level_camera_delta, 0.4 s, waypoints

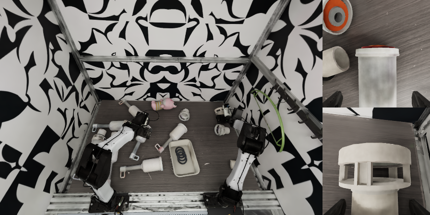R 525 869 663, -1 66 75, 99 -9 9, 80. L -99 800 479, 8 86 50, 94 10 -33, 87. Camera 900, 3 76 65, 100 -4 0

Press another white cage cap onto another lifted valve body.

R500500500500500500501 L502546511500499501501
